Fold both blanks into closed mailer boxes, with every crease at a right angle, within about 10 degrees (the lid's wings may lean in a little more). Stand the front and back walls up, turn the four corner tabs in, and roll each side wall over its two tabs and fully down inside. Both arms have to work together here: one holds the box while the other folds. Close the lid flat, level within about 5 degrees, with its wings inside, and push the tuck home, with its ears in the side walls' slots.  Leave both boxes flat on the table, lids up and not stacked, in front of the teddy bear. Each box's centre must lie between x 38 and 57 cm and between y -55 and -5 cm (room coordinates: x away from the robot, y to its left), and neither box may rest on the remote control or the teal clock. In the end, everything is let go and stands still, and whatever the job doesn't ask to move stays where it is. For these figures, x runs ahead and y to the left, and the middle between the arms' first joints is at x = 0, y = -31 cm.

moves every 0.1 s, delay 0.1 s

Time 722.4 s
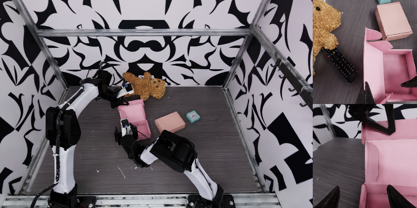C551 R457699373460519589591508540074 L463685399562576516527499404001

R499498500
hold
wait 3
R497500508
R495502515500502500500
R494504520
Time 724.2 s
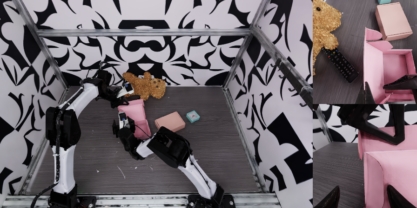C551 R453699384463516591593509536074 L463685399563576516527499404001

R500509500498500497500
R501508499498500497466
R501508499498500497466
R501508499498500497482
R500508499498500497500
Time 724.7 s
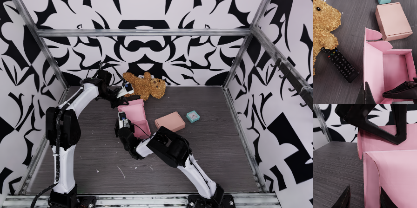C551 R452699385463517591593508536041 L463685399562576516527499404001

R500508499498500497500
R500508499498500497500
R500507499498500497479
R500507499498500497479
R500506499498500498489
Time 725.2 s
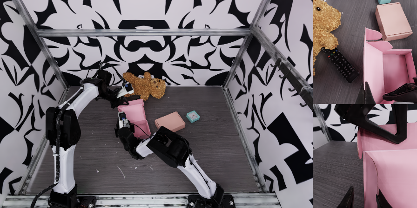C551 R453700384463518591593508536020 L463685399562576516527499404001

R500505499
R500504499
R500504499
R500504499499500499480
R500504499499500499480
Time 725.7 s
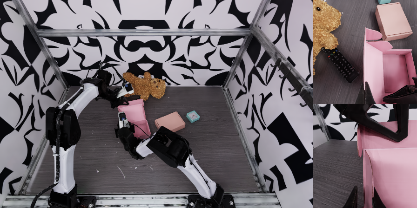C551 R453700384463519591593507536007 L463685399562576516527499404001

R500503500499500499493
R500503499
R499503499
R500503499
R500503499
R500503499
R499503499
R499503499
R500503499
R500503499
R499503499
R499503499
R500503499
R500503499
R500503499
R500503499
R499503499
R499503499
R500503499
R500503499
R500503499
R500503499
R500503499
R500503499
R500503499
R500503499
R500503499
R500503499
R500503500
R500503499
R500503499
R500502499500504497500
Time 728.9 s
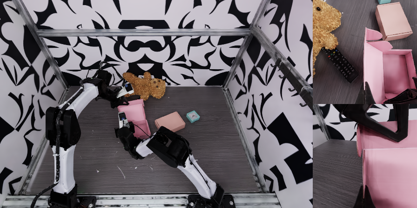C551 R453700385464519591593507536001 L463685399562576516527499404001

R499500499501507494500
R500501500501507494500
R502501500501505496500
R502501500501503498519
R502501500501502498519
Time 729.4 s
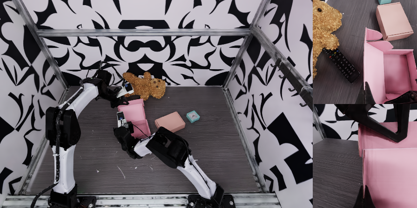C551 R453700385469521593595503531005 L463684399563576517526500404001

R502501500502502499514
R501496500503502500500
R500494500503502501500
R500492501503502502500
R500492500503502502500
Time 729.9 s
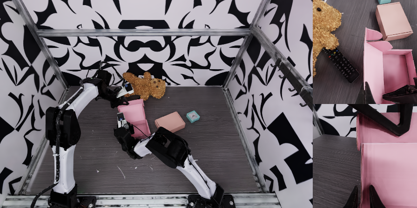C551 R453703385470523593595501531019 L463684399563576517526500404001

R500491500503501502500
R503489489504501502500
R506486478504501502500
R510484467504501502500
R509473463505501504500
R506473473504501505500
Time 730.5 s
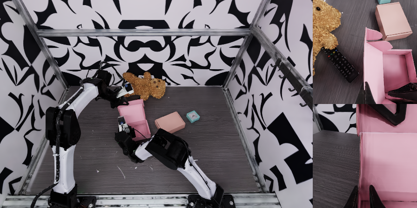C551 R456705377470525592595497532019 L463685399562576516527499404001

R503473487505502506500
R513476488502504506540
R524479480499505505540
R524478481499505505522
R523478477498504504500
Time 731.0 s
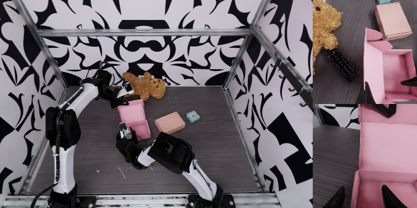C551 R461706369472529591595496531059 L463685399563576516527499404001

R524483473496504503500
R523487477496504502500
R525489476496504502500
R527491474495505502500
R525492478496504501500
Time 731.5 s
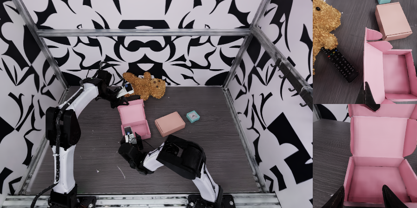C551 R469706360474538589596497529059 L463685399563576516527499404001

R519498487497504502500
R515506497498504502500
R516513500498503502500
R514514501498502502500
R511515502
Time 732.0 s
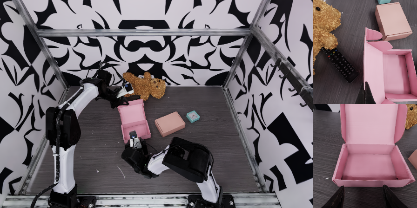C551 R475709356476543587596497528059 L463685399563576516527499404001

R507509504
R506506504500501503500
R505503503501501503500
R505503503501502503500
R506505503500502503500
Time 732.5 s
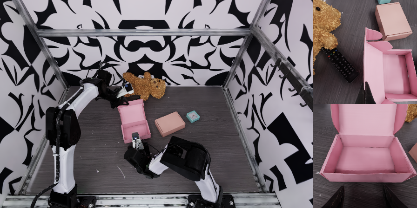C551 R476714356477546586596497528059 L463685399563576516527499404001

R506506503500501503500
R507506504500501503500
R506504503501501503500
R504501502502501503500
R502497502502501504500
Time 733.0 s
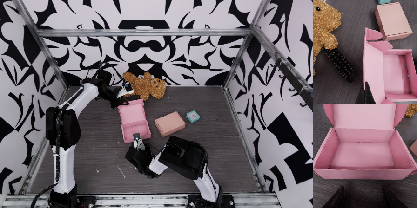C551 R478717356477548585596497528059 L463685399563576516527499404001

R502496502502501504500
R502496502502501503500
R503496502502501503500
R503496502502501503500
R503496503502501503500
R503496503502502503500
R503496503503502503500
R503495503503502503500
R503495503503502503500
R503495503503502503500
R503495503503502503500
R503495503503502503500
R503496503503502503500
R503496502502501502500
